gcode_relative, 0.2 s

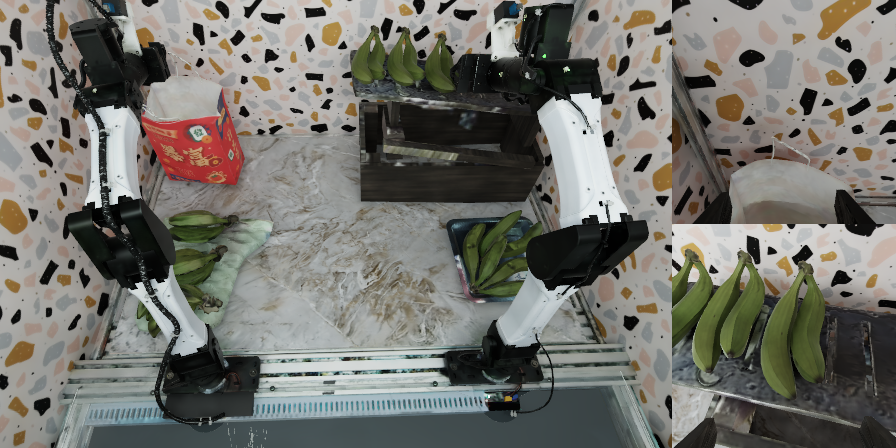R 479 -252 414, 85 21 -49, 17 -98 -12, 83. L 560 415 423, 98 3 -20, 3 -100 0, 58. Camera -179 46 851, 56 -2 -83, -3 -100 0

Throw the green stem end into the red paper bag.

T1 G91 G1 X0.0 Y0.0 Z0.0 A0.0 B0.0 C0.0 S82.4
T2 G91 G1 X1.4 Y-0.3 Z-1.2 A0.0 B0.0 C0.0 S58.3
